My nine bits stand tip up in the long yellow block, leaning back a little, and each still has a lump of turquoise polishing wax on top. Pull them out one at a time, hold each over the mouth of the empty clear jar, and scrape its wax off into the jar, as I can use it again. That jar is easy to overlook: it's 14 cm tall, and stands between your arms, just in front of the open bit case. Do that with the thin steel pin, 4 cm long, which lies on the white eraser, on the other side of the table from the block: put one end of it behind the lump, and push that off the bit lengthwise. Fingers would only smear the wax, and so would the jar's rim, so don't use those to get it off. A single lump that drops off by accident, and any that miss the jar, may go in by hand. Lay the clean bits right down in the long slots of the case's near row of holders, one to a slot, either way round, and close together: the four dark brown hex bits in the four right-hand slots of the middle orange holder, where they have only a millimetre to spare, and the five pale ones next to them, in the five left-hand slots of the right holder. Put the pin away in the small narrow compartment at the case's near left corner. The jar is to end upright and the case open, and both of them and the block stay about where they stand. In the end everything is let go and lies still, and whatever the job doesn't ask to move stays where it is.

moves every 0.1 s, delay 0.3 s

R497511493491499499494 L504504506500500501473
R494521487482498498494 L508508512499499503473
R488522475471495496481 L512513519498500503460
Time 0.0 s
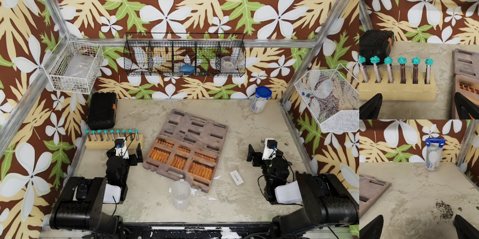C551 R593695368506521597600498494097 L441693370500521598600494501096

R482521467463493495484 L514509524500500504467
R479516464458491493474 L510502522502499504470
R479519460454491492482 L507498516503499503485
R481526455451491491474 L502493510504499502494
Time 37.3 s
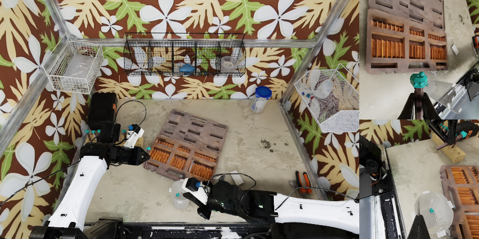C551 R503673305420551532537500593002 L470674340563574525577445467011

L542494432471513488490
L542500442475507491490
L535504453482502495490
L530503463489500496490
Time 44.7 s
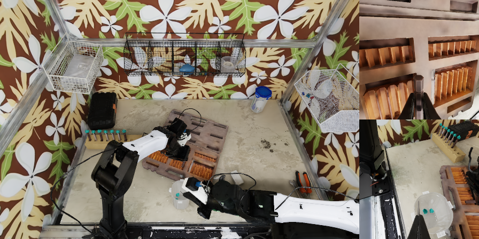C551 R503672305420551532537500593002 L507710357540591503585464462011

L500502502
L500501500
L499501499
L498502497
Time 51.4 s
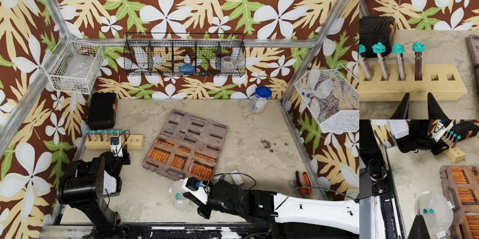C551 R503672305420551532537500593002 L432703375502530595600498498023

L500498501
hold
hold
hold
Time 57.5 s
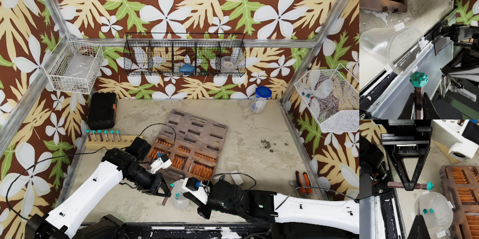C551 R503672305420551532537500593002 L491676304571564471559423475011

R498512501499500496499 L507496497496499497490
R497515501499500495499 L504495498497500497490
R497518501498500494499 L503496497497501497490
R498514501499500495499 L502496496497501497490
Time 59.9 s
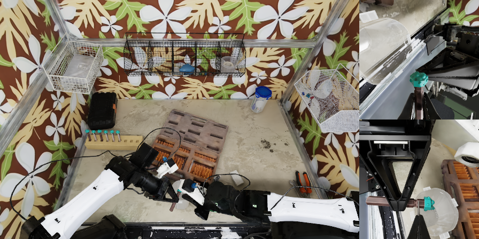C551 R502678305423556531538500593002 L497676300575559469556419481011

R507500521501508500499
R507500521501508499499 L499499498
R505500514501506500499
R503499508501504500499
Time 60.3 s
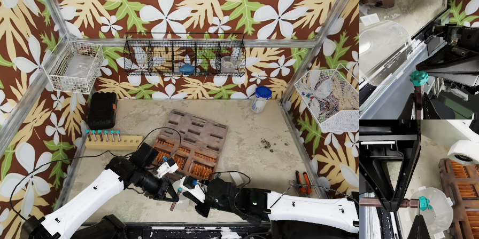C551 R503678308424556533540501592002 L497676301575559470556420480011

R503492506501503502499 L499498508502501499490
R504486505502503504499 L497498516502503499490
R503482500502501505499 L495496541501501500490
R502478495503499507499 L494491563502499502490
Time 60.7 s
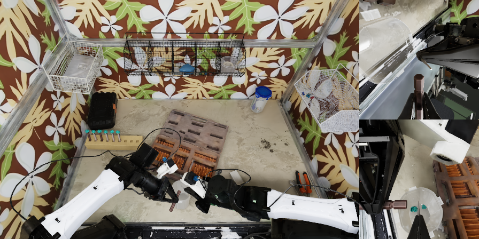C551 R504678311426556536544500590002 L497676300574560469557420481011

R499482488502497505499 L494492577510499512490
R496488482501495503499 L493496577517501524490
R495493483501495502499 L493499567522500533490
R496495487501496501499 L492501559523498539490
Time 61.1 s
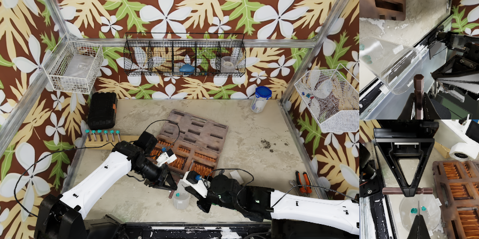C551 R505675311423553536543500590002 L496676315573561469560421484011

R498494494 L492506553523496541490
R499494498 L492508556523493542490
R500494500 L494521559523492540490
R500494501 L496532560524492539490
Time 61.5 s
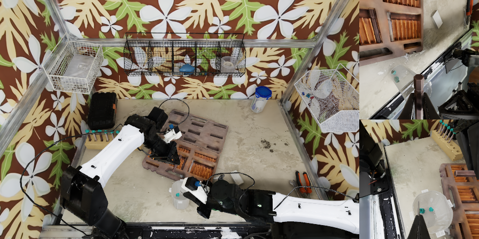C551 R503674305421552532537500593002 L499673336554582483576443468011

R500494501 L498550550520493530490
R500494501 L502560543517494521490
R500494501 L500560533513494512490
R500494501 L499559525510495508490
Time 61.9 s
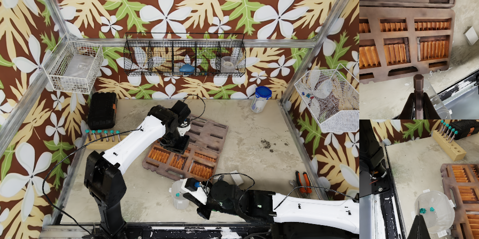C551 R503674305421552531537500593002 L502680350523597501589479460011

R500494501 L498548520508495505490
R500494501 L499539517508496504490
R499495500 L499526516507497503490
R499496500 L497519514506497503490
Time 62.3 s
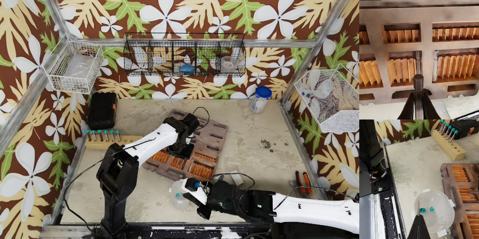C551 R503674305421552532537500593002 L503700354510599506592493461011

R499497500 L497512513505497503490
R499497501 L495508511505497504490
R499498500 L494507509504497504490
L493507508504497505490
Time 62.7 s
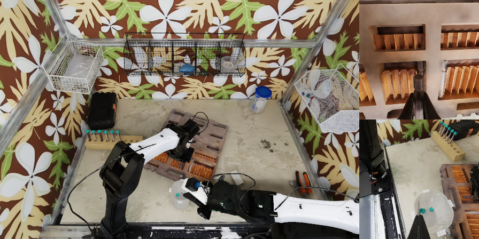C551 R503673305421552532537500593002 L503708355510599508592494461011

L493506508503497505490
L493506508503497505490
L494505506503498504490
L496502505502498502490
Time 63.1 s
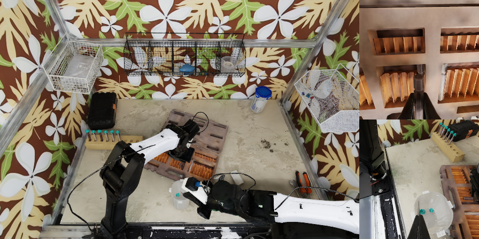C551 R503672305420551532538500593002 L503708356510599510592494461011

L498500503
hold
hold
hold
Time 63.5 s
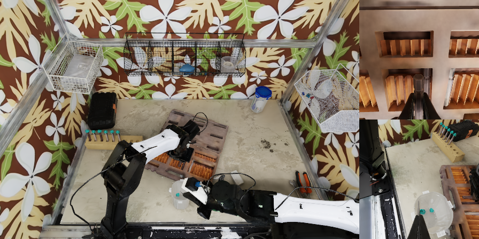C551 R503672305420551532537500593002 L502710358507599512593498463011

hold
L502503501
L503506503501500499490
L503510503
L502513502
L500512501
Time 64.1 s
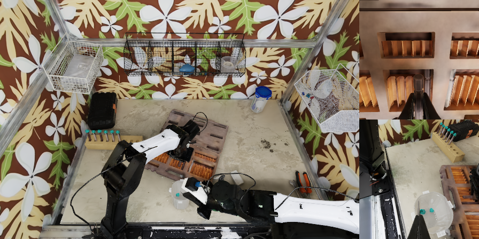C551 R503672305420551532537500593002 L502710358507599513593499464011

L499510500500500501490
L500506500
L501503501
L500503500
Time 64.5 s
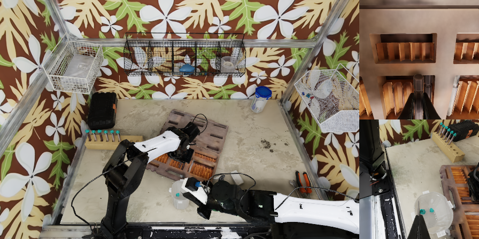C551 R503672305420551532537500593002 L502713358507599513593498464011

L499503498
L498503497
L497503495
L496503494
L496503492
L496502492
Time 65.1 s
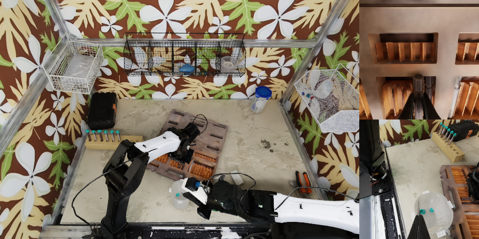C551 R503672305420551532537500593002 L502714358507599514593499464011

L496502493
L496502492
L496502492
L496502493
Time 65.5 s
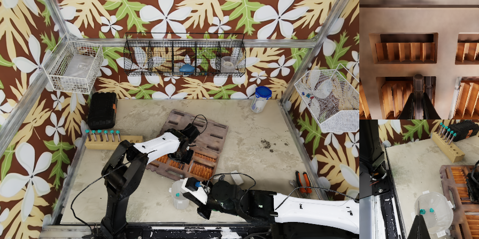C551 R503672305420551532537500593002 L502714358507599515593499464011

L496502493
L497502494
L497501494
L497501494
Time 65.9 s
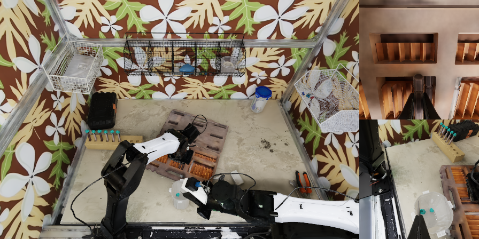C551 R503672305420551532537500593002 L502714358508598516593499464011

L497501494
L497501494
L497501494
L497501495
L497501496
L497501496
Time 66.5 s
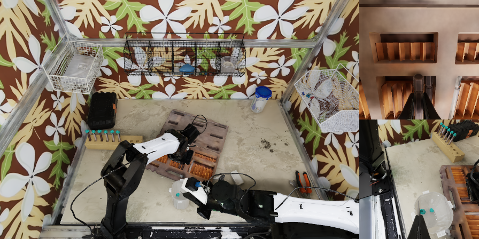C551 R503672305420551532537500593002 L502714358508598516593499464011

L497501497
L498501497
L500501500
hold
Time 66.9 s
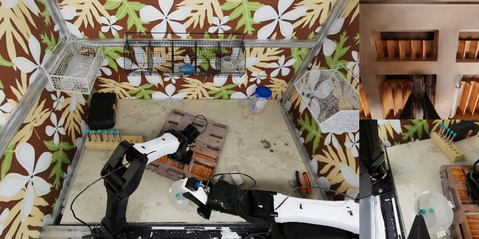C551 R503672305420551532537500593002 L502714357507599515593499464011

L500501500500500500514
L500501500500500500506
hold
L504499503
L503499504
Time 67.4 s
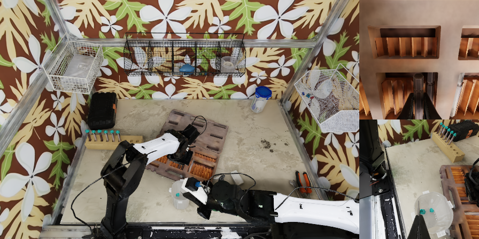C551 R503672305420551532537500593002 L501714356505599514593500464016

L503499504
L503499504
L503499504
L503499504
L501491502500500499500
L499483500500500500500
L497464503502499499500
L497445509506499498500
L483438526522497492500
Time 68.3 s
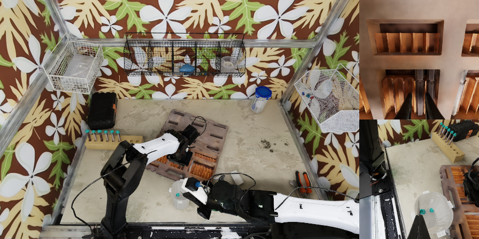C551 R503672305420551532537500593002 L500714355505599512593500464017

L469438540536496487500
L445454545544493487500
L435468551548492488500
L435474555551492489504
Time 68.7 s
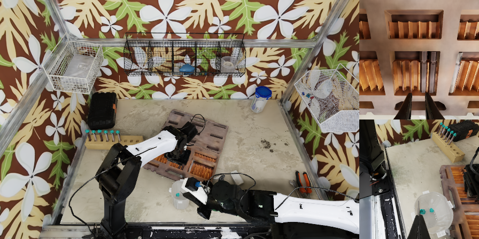C551 R503672305420551532537500593002 L496706354505599514594500465017

L437470558553493490500
L438461560556494490505
L438453560559495490500
L440450556557496491500
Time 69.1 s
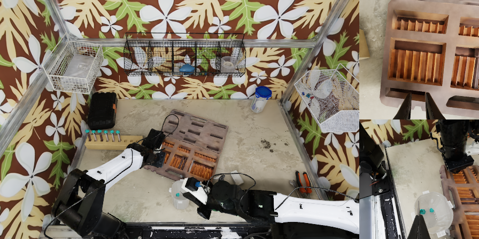C551 R503672305420551532537500593002 L470705357509589544597502476019

L443447552556497493500
L451447547551498496500
L455451541547499498500
L464453534540500500500
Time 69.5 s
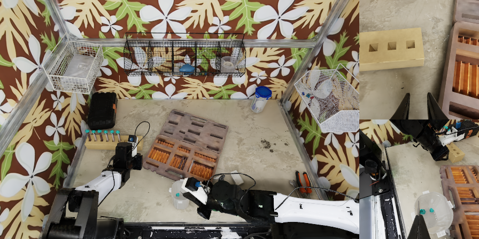C551 R503672305420551532537500593002 L445709365506568573600501491022

L471452530536500502500
L479452527531501503500
L482458522526500503500
L487463517521501504500
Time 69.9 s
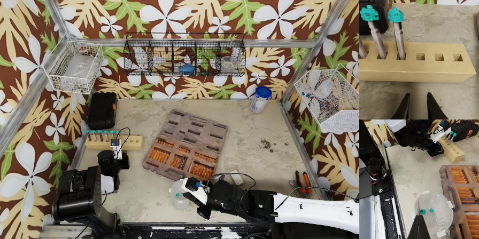C551 R503672305420551532537500593002 L430711370503549587600496499022

L492464515518501504500
L495466513516501504500
L496468512515501504500
L496471511513500504500
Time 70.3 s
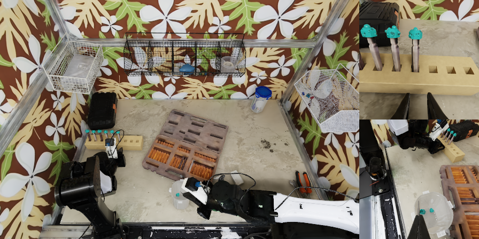C551 R503672305420551532537500593002 L426708374502538592600495499022

L495473510513500503500
L495475509511500503500
L496479508510500503500
L498483507507500502500
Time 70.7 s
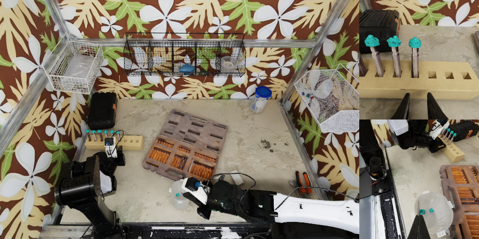C551 R503672305420551532537500593002 L426706374503534594600496498022

L499487506505500502500
L499492504503500501500
L499495503
L500498501
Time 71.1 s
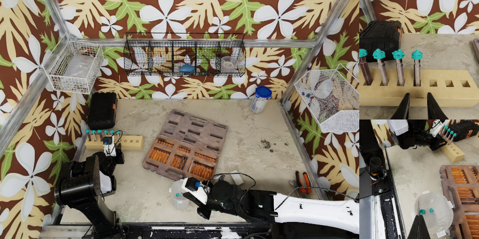C551 R503672305420551532537500593002 L425702376502528596600498498022

hold
hold
hold
L500502506500501500500
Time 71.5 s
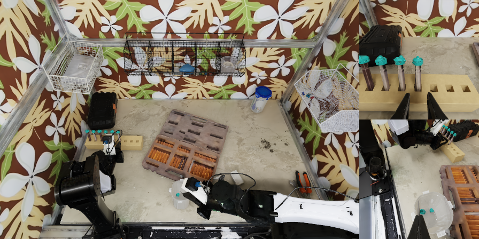C551 R503672305420551532537500593002 L424700377502525597600499498022

L500504512500502500500
L500506517
L501509518
L502509518
L502508517
L502507513
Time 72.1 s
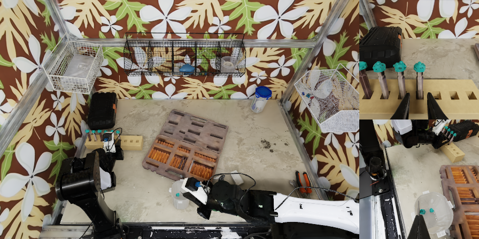C551 R503672305420551532537500593002 L423700381503525597600499498022

L501507510499500500500
L500506505
L500506502
L500505500
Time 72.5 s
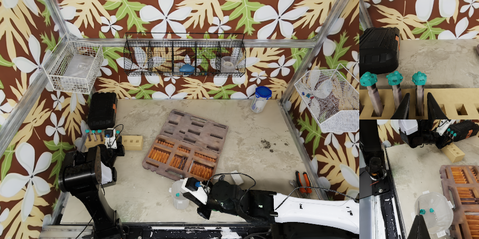C551 R503672305420551532537500593002 L424702386504524597600499496022

L501506499
L501506499
L500506499
L500505499
L500504499
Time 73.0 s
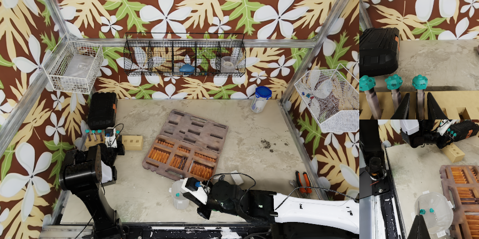C551 R503672305420551532537500593002 L424702387505524597600499495022

L500502499
hold
hold
hold
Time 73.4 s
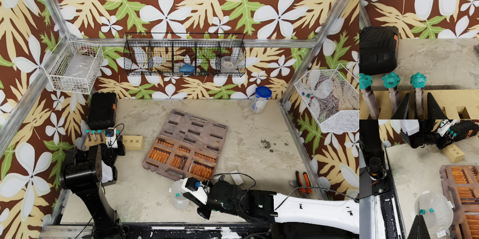C551 R503672305420551532537500593002 L424703387505525597600499495022

L500501499499500500478
L500501499499500500478
L500501499499500500490
L500501499499500500490
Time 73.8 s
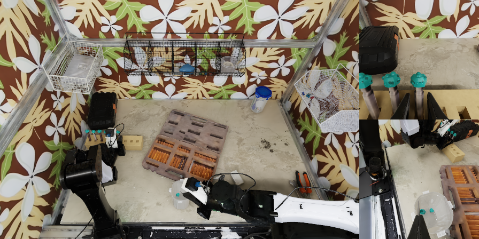C551 R503672305420551532537500593002 L424703387504525597600499496016

L500501499499500500490
L500497501
L500494502497500499490
L501485505497500499490
L501478508497500499490
L501464511498500499490
L501456513497500499490
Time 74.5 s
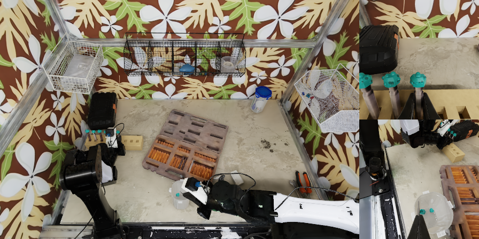C551 R503672305420551532537500593002 L424703387504527596600499496010

L510453500491504496490
L520456487484508493490
L536472460474514488490
L549488440467519484490
